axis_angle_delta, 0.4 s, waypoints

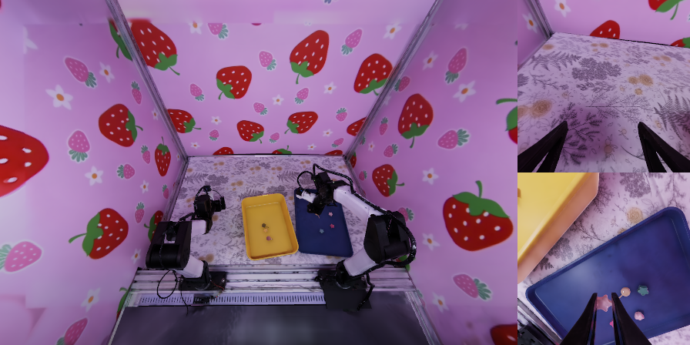R 299 -208 88, 10 22 -97, 82 -57 -4, 20. L 383 305 64, 86 1 -51, 5 -100 7, 93. Camera -105 60 889, 63 0 -78, -1 -100 0

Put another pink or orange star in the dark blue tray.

right position: 2.3 -1.3 -5.1; rotation: 0.07 -0.28 -0.96 10.5; gripper: 1.8
left position: 0.0 0.0 0.0; rotation: 0.85 -0.36 -0.37 0.1
